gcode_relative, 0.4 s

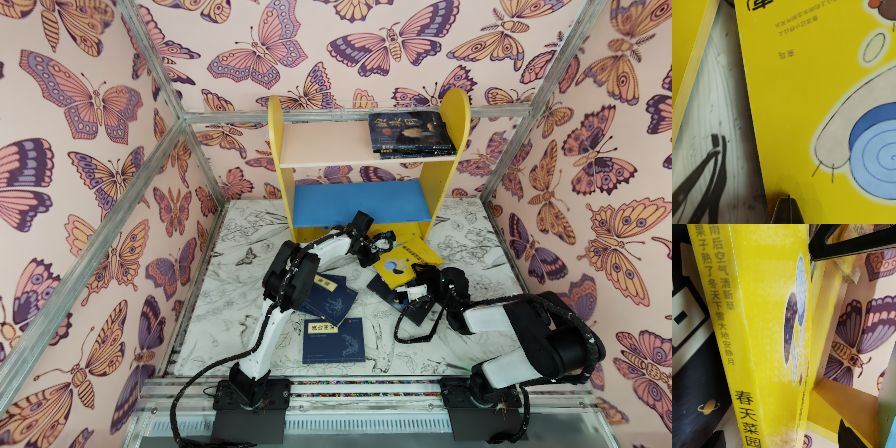R 337 -192 62, 83 31 -47, 41 24 88, 55. L 418 -68 31, 16 -56 -81, -96 -26 -1, 0. Camera -126 66 883, 64 1 -77, -1 -100 -2

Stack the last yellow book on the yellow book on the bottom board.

T1 G91 G1 X4.4 Y1.9 Z-0.2 A0.0 B0.0 C0.0 S51.8
